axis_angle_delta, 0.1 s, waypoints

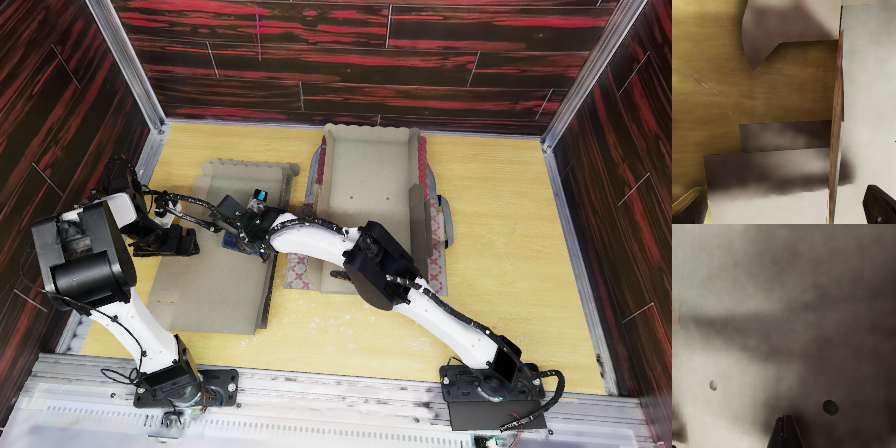R 343 232 19, 44 38 -82, -9 -89 -46, 0. L 315 384 21, 18 -16 -97, -9 -99 15, 89. Camera -173 2 889, 54 0 -84, -2 -100 -1

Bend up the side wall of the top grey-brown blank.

right position: -0.2 0.0 -0.8; rotation: -0.15 0.80 0.58 1.4
left position: -0.2 -1.5 0.5; rotation: -0.99 0.12 0.01 2.2; gripper: 8.9
